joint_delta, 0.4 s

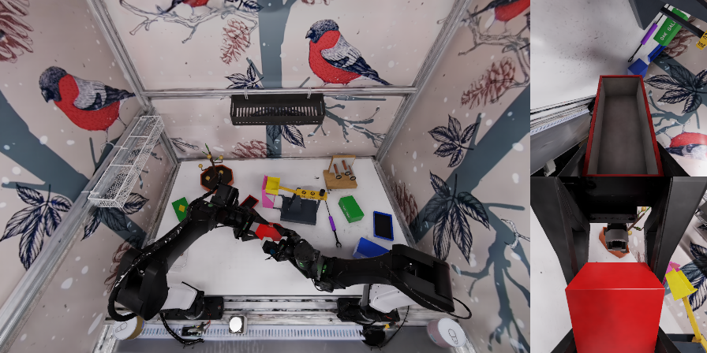R joints 68 83 26 43 28 -37, 217 25 162, 75 63 -22, 59 -47 66, 52. L joints -23 79 56 -41 53 -70, 222 63 185, -6 -83 -55, 58 -48 66, 52. Camera -121 34 899, 64 2 -77, 1 -100 -2

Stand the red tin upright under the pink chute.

R500501498504499503524 L501500502497503507493
